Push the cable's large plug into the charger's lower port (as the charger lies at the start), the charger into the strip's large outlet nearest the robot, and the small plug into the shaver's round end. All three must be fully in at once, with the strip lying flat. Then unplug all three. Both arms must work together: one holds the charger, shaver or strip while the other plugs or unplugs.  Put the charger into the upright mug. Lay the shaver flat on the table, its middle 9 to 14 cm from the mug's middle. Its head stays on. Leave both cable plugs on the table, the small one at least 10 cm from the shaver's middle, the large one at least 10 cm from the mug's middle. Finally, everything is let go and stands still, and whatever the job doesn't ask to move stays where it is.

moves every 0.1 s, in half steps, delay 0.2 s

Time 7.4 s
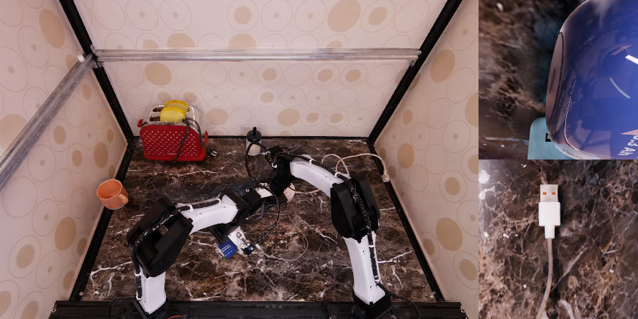C550 R521710368457588481461501592035 L486716346475595521431498428036

L496506499502498500474
L496506499502498500474
L496506499500498500474
R500500498 L496496501
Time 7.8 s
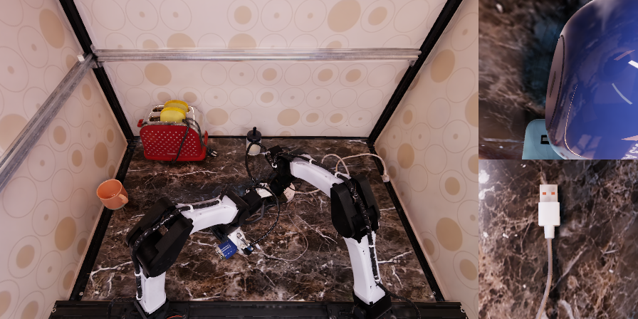C550 R521710368457588481461501592035 L485716346475594521432498427027

R498500498500500498500 L495486505
R495502495503500496500 L492466511500500498490
R493502493 L489444519503500496490
R489504492503500494500 L487434524506502485490
R487506490503500494500 L488426533512504473490
R487506488503500492500 L490432533515508462490
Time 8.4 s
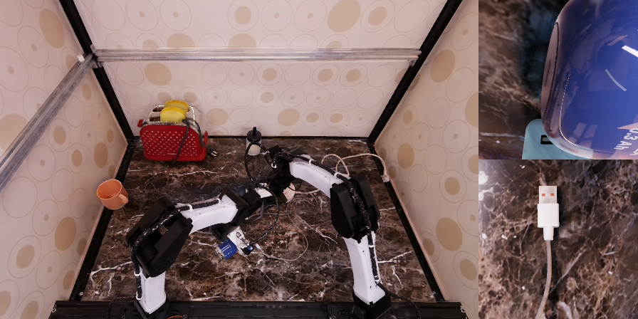C550 R520710368457588482461500592035 L484714347475594521432498427027

R487508488503500492500 L494450529518512456490
R489508490501502492500 L502464529519516452490
R491508491501502492500 L510464534521516448490
R491510493501502492500 L517458541526518445490
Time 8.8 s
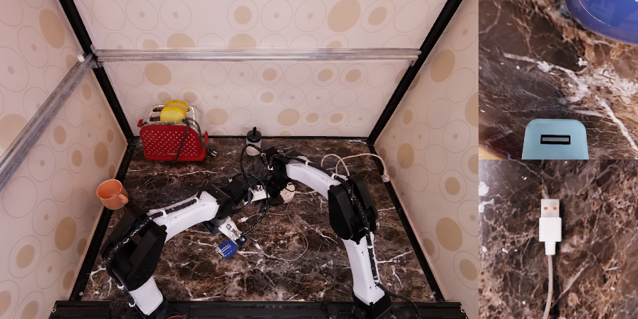C550 R518710366459589482459500591035 L480708351490595528433515427027

R489510492503502492500 L520454545528518443490
R489510492503502492500 L522450545530518441490
R489512492503502492500 L524448546530520441490
R489512492501504492500 L524444546532520442490
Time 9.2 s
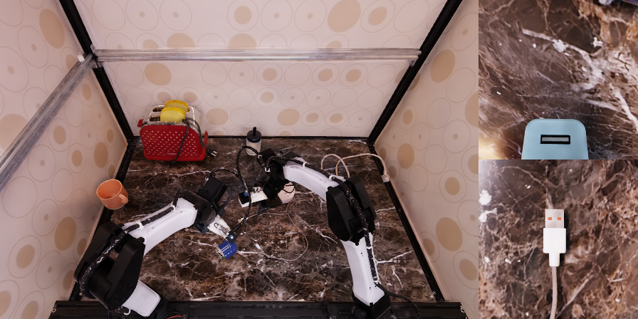C550 R516711365461590483459500591035 L477706354512593535437534431027

R489512492501504492500 L526440546534520440490
R489514492501502492500 L526436546534520440490
R489514494503502492500 L526432546536522440490
R489512494503502492500 L524428546538522441490
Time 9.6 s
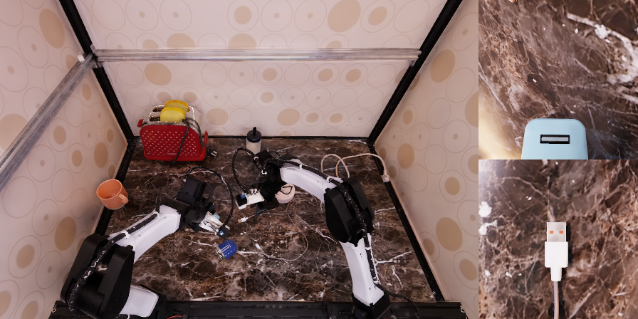C550 R514712363463591483459500591035 L476705358534584542446554435027

R486510496503502492500 L522424543540522441490
R486510496503502492500 L521422541540522441490
R488510496503502494500 L521420539540520445490
R492508497503504494500 L522428533536520454490
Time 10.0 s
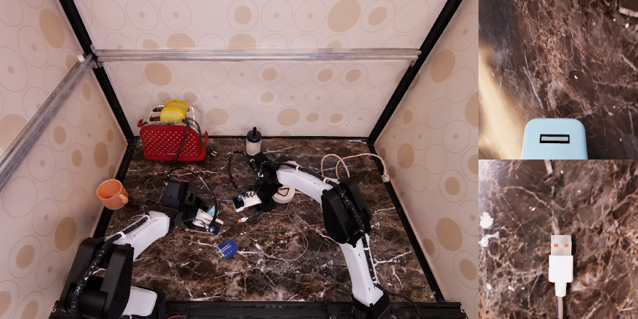C550 R512713362466592484458501591035 L475702362554569548460572443027

R494506499503504494500 L520436529532518460490
R494508499503504494500 L517440526529516464490
R492508499503502494500 L511440526527514463490
R492508499 L509446519524512469490
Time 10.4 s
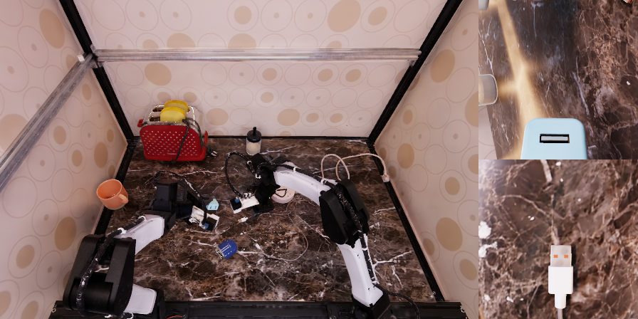C550 R511713362467593484459501591035 L476698366567553552472583452027

R494506499 L508446517524512473490
R494504499 L508448515522510475490
R496504501 L504452513519510480490
R496504501 L505458509516508486490
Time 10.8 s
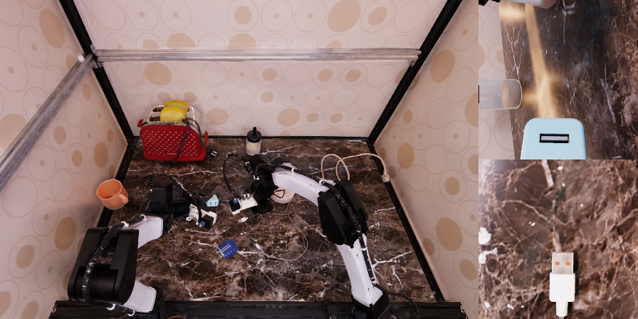C550 R511714361468593484458501591035 L476696368574542553481588457027

R496504501 L505462505515508490490
R496504501 L505466505513506492490
R496502501 L504470503511506493490
L503470504511506493490
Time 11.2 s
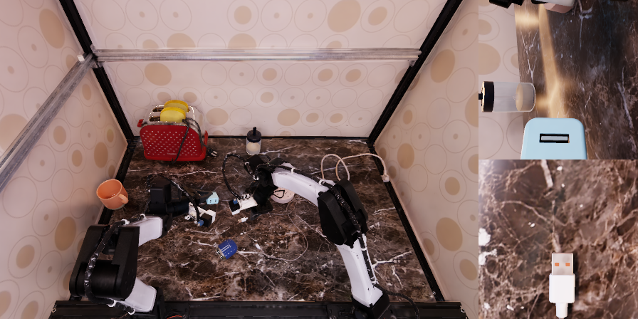C550 R510714361468594485459501591035 L476694369576538553484590459027

L501474504509504495490
L501480504508502497490
L499484504506502499490
L499488504
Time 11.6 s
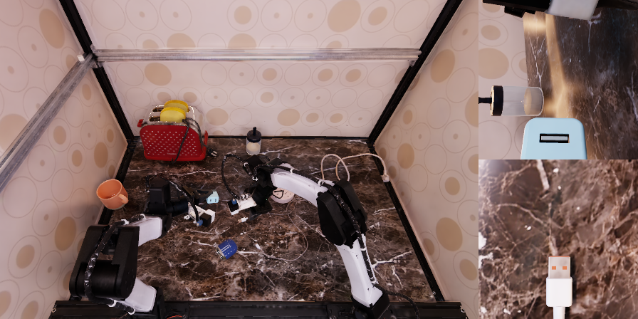C550 R510714361469594486459501591035 L477692369578534553485591462027

L499492504
L499492504
L499492504
L499492504
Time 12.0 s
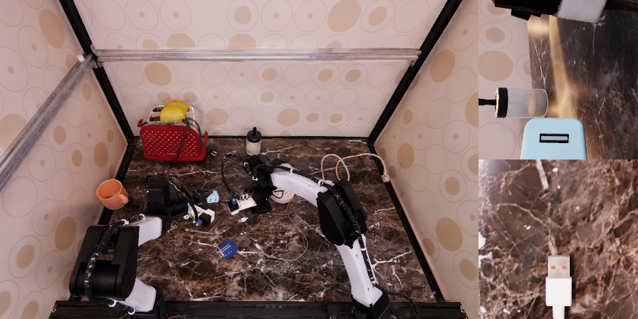C550 R510714361469594486459501591035 L477691369578533552486592463027

L500494502
hold
hold
hold
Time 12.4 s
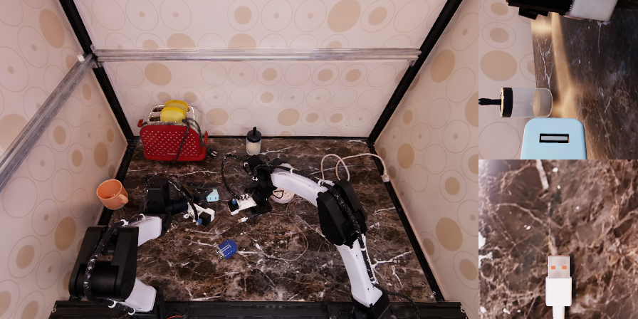C550 R510714361469594486459501591035 L477690369578533553486592464027

hold
hold
hold
hold
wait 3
